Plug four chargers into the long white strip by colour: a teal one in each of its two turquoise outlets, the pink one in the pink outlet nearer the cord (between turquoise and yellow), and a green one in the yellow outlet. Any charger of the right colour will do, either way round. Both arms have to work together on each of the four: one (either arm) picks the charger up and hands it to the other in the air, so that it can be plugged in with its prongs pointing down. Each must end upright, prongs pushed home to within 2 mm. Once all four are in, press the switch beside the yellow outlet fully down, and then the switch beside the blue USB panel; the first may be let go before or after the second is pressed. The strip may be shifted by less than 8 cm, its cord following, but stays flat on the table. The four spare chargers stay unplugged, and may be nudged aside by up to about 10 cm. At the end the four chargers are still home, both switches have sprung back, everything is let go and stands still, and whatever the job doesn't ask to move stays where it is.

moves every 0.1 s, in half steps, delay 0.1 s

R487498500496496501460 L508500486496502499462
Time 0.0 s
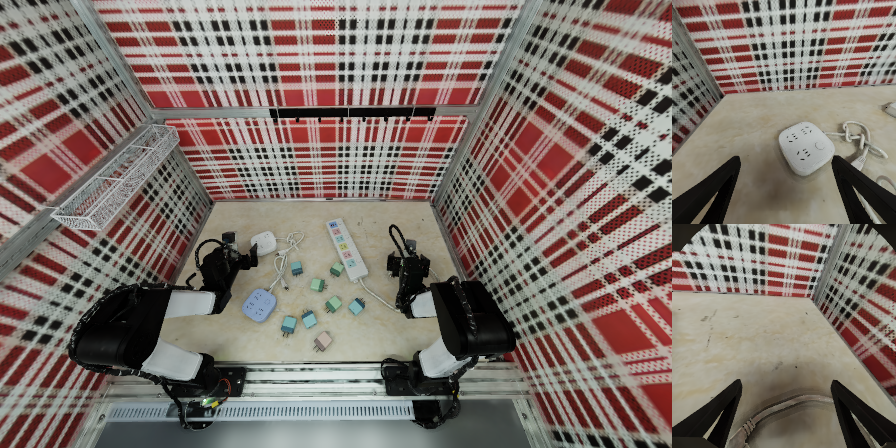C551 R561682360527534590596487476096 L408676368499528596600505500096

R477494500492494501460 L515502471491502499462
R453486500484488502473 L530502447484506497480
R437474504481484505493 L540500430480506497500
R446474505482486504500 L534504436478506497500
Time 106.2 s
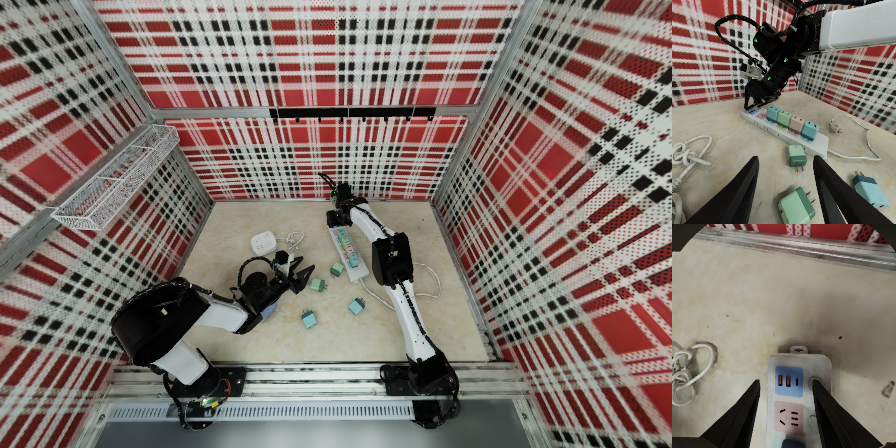C551 R491689407467584543593520532057 L472670344567511573574482435058

R500496500
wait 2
R500504500
R503510501497502499500
R502516499
R502522499
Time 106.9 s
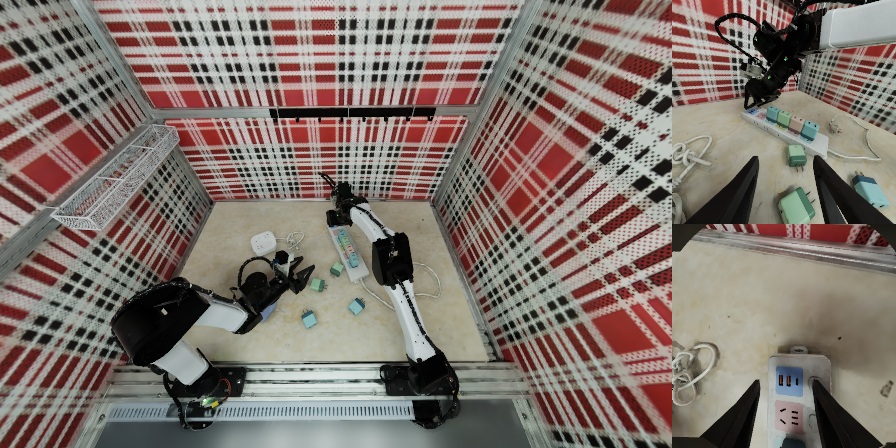C551 R491689407467584544593520531057 L472670344567511573574482435058

R502532499495500498500
R503536497495500498500
R504536499
R503532497
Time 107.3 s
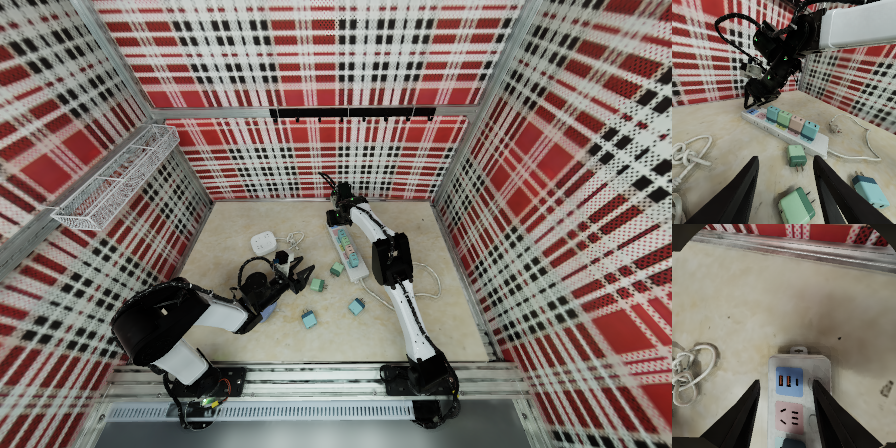C551 R491689407467584544593520531057 L472670344567511573574482435058

R501532497
R501532497
R501532497
R501532497
R501528497
R501520497
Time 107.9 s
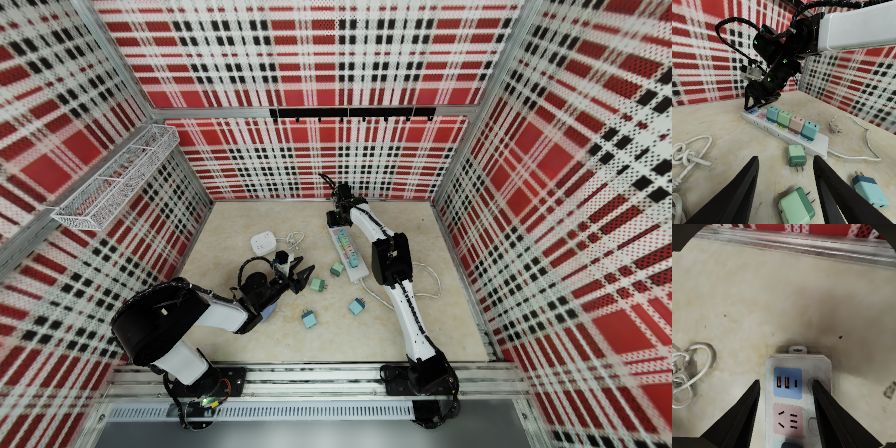C551 R492691407468584543593520531057 L472670344567511573574482435058

R501516497
R502516495
R502516493
R504516492
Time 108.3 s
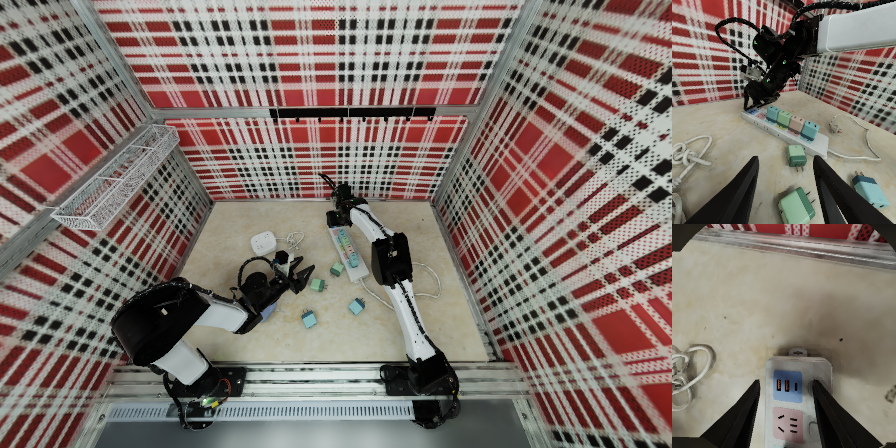C551 R491691408467584544593520531057 L472670344567511573574482435058

R504514492
R504512492
R504512492
R504512492
R504512492
R504512492
R502512493
R502510493
R502510493
R502510493
R502512493
R504516492495500498500
R504520492494500496500
R504520492494500496500
R504520492494500496500
R504520492494500496500
R504520492494500496500
R504520492494500496500
R504520492494500496500
R504520492494500496500
R504520492494500496500
R504520492494500496500
R504520492494500496500
R504520492494500496500
R504520492494500496500
R504520492494500496500
R502490495499500498500
R501460497504500501500
R501430497510500503500
R501398497515500505500
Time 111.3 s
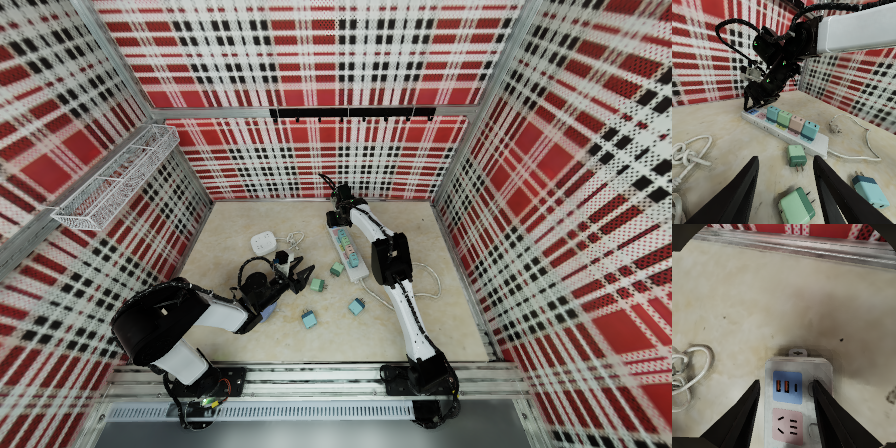C551 R491691408467584544593520531057 L472670344567511573574482435058

R501374497517500506500
R499352503522500509500
R497358510524500508500
R495356515527500509500
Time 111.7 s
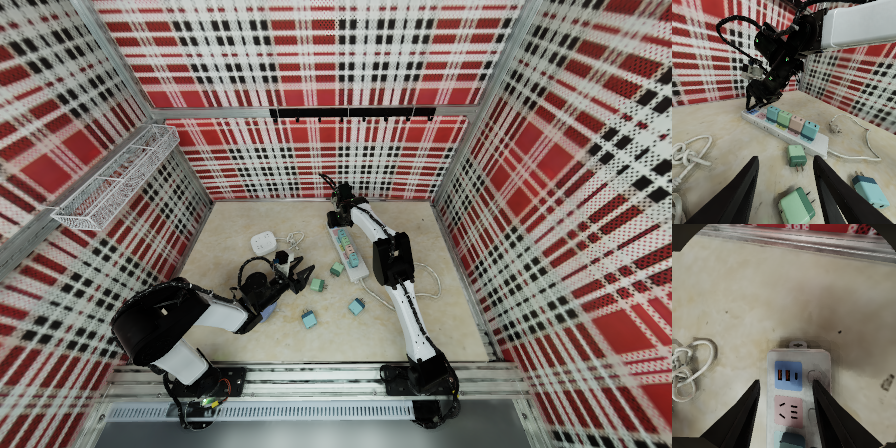C551 R492688405468585542593520531057 L472670344567511573574482435058

R494358517528500511500
R492368520528500511500
R493372522528500511500
R491372522528500511500
